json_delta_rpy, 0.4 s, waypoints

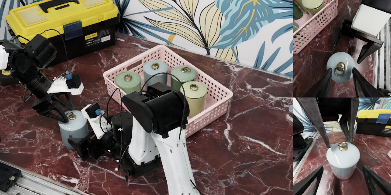R 196 102 63, 22 95 -22, 97 -23 -1, 89. L 201 152 113, 13 -59 -80, -97 -23 1, 50. Camera -595 -475 1060, 67 32 -67, 42 -91 -1

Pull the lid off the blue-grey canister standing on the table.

{"right": {"position": {"x": 5.4, "y": 18.1, "z": -4.4}, "rotation": {"roll": -0.2, "pitch": 0.2, "yaw": -0.1}}, "left": {"position": {"x": 5.2, "y": 0.3, "z": -10.3}, "rotation": {"roll": 0.0, "pitch": 0.1, "yaw": 0.0}, "grip": 0.52}}
